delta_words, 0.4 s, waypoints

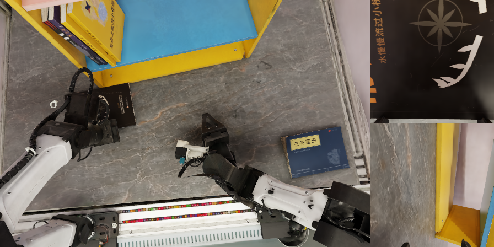R 62 680 132, -28 37 89, -9 -93 36, 45. L -261 735 106, -4 98 17, 98 1 21, 79. Camera 756, 0 98 18, 100 0 0

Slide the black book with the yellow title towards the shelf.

R right 0 L right 3 up 20 near 13 tipaway 1 close 1
